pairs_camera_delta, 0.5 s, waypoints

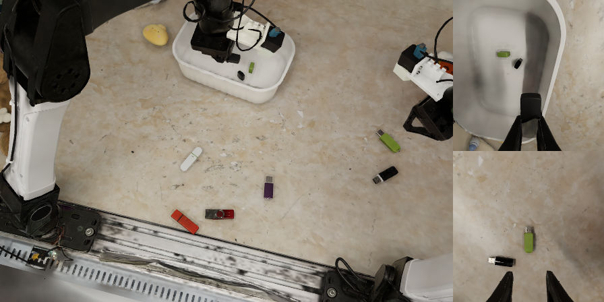R 339 -56 696, -19 16 97, 78 -57 25, 34. L -10 -187 755, 7 34 94, -29 91 -31, 16. Camera 733, 0 -40 -92

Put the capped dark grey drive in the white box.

R: position x=+0 y=+0 z=+0 rotation rx=+0.1 ry=+0.0 rz=+0.0 grip=+1 | L: position x=+2 y=-15 z=+100 rotation rx=-3.2 ry=-4.8 rz=-2.3 grip=-16
